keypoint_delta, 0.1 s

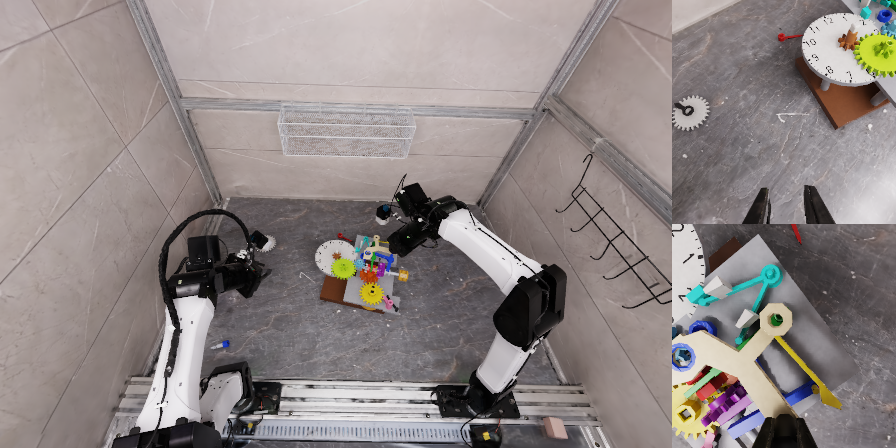R 194 659 477, -22 94 25, 77 1 64, 13. L -173 627 377, 46 67 58, 78 1 -63, 22. Camera 849, 2 76 65, 100 -3 0

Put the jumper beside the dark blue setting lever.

R499501503512500510492500494 L500500500496500503503500497
